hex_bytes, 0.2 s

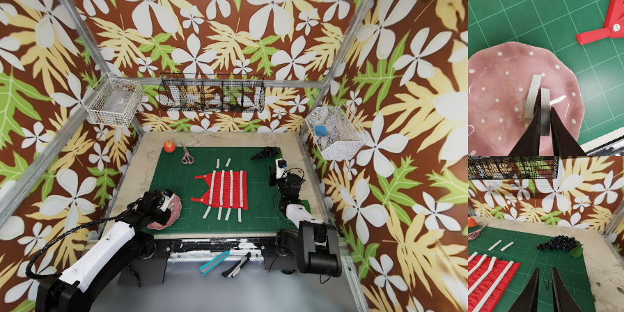R 214 724 468, -25 21 94, 97 0 26, 20. L -310 844 271, 15 91 38, 92 1 -39, 12. Camera 880, 2 80 60, 100 -2 0

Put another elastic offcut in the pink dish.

800800800800800800CC17F98028048037F5806FFF
